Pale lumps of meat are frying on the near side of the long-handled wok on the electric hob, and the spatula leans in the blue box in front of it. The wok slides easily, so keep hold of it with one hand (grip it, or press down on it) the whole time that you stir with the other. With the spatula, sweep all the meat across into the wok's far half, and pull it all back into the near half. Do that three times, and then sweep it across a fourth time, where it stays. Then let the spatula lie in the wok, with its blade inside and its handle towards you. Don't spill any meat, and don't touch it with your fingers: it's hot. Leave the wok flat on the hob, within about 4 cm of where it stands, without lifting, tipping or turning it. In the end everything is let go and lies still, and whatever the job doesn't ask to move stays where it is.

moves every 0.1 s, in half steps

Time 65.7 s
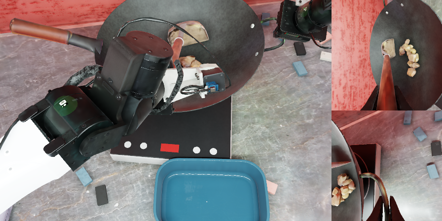C560 R553638378474586544595531494008 L493610337529554579509581442020

R503504492 L492564387453512516490
R503504492 L489560407457510517490
R503504492 L491556401453512516490
R503504492 L490558393447512516490
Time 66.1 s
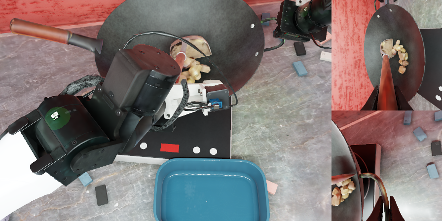C560 R553638378474586544595531494008 L493609328530558575507577437020

R503504492 L497542379445514514490
R503504492 L500532370443518510490
R503504492 L507530386453518509490
R503504492 L513536405460520505490
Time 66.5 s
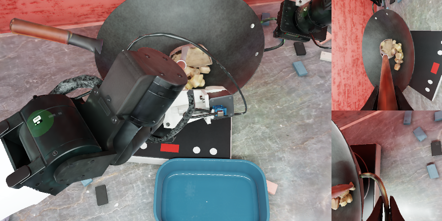C560 R553638378474586544595531494008 L494605322529562573508575434020

R503504492 L506526446477512506490
R503504492 L500506480492504505490
R503504492 L492468473504496506490
R503504492 L486430467516488507490
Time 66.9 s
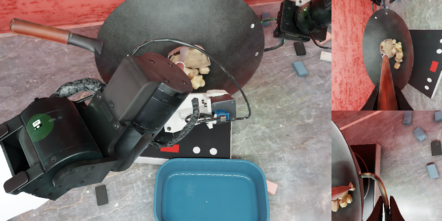C560 R553638378474586544595531494008 L494604320528562574507575434020

R503504492 L496402452518492497490
R503504492 L504392446517498485490
R503504492 L494428467511496489490
R503504492 L485464487504492496490
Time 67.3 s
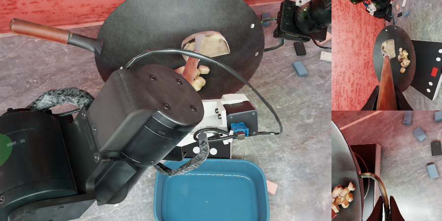C560 R553638378474586544595531494008 L498589311535553577510580441019

R500504494 L476490500502490502490
R500504494 L475494506502490504490
R503504492 L479490506502490502490
R500504494 L480490504502492502490
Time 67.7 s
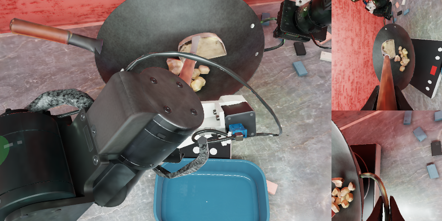C560 R553638378474586544595531494008 L497589310533554578510580441019

R500504494 L484490505502492502490
R502504494 L490492505
R500504494 L494496504
R500504494
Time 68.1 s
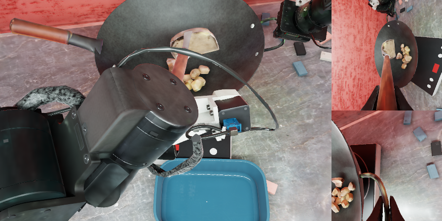C560 R553638378474586544595531494008 L495587311531553579512581442019

R500502494 L502506502
R502504494 L504506500
R500504494 L504502500
R500502494
R500502494
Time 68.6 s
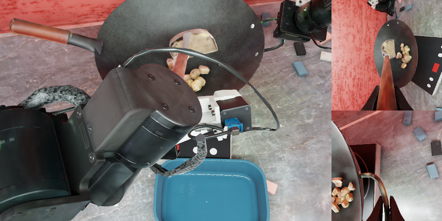C560 R553638378474586544595531494008 L495588311530553579511580442019

R500502494
R500502496
hold
hold
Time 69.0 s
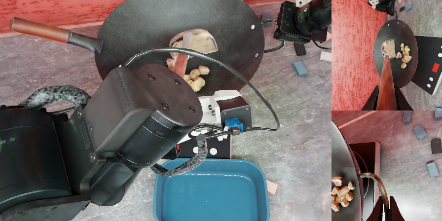C560 R554638377474587542595531493008 L495588311530553579511580442019

hold
hold
hold
hold
L508512527505500510490
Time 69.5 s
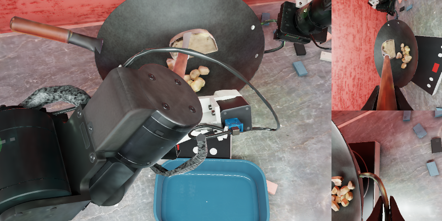C560 R554639377474587542595531493008 L495588311530553579511580442020

L514524553508498525490
L517530561510498529490
L521540566508500531490
L519540566506502529490
